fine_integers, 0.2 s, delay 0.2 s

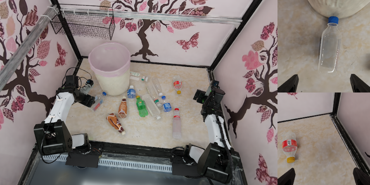R 347 -397 191, 82 -22 -52, -26 -97 0, 89. L 273 336 126, 39 -9 -92, -35 -94 -5, 82. Camera -156 -14 935, 54 3 -84, 9 -100 2
34663,-39744,19057,26095,-3483,14647,8920,27318,33646,12648,30034,-5591,6344,8209

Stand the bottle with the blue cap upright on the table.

34904,-39692,20796,25884,-3316,15089,8920,26231,32830,11116,29414,-6622,5260,8136
